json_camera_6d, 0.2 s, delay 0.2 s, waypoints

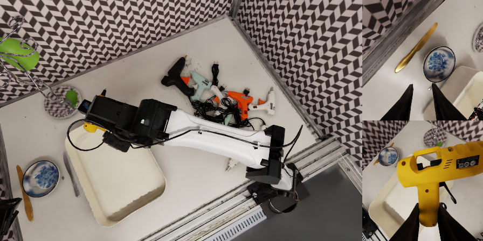R -188 32 564, -54 11 84, 39 -85 36, 31. L -500 263 592, -5 -5 100, 30 -95 -3, 35. Camera 750, 0 -31 -95
{"right": {"position": [-0.188, 0.032, 0.564], "rotation": [-0.748, -0.520, -0.412, 0.388, -0.847, 0.365], "gripper": 0.031}, "left": {"position": [-0.500, 0.263, 0.592], "rotation": [-0.953, -0.295, -0.067, 0.297, -0.954, -0.033], "gripper": 0.035}}

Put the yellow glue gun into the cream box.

{"right": {"position": [-0.214, 0.060, 0.593], "rotation": [-0.760, -0.542, -0.358, 0.426, -0.832, 0.356], "gripper": 0.000}, "left": {"position": [-0.500, 0.262, 0.592], "rotation": [-0.952, -0.298, -0.062, 0.301, -0.953, -0.031], "gripper": 0.036}}
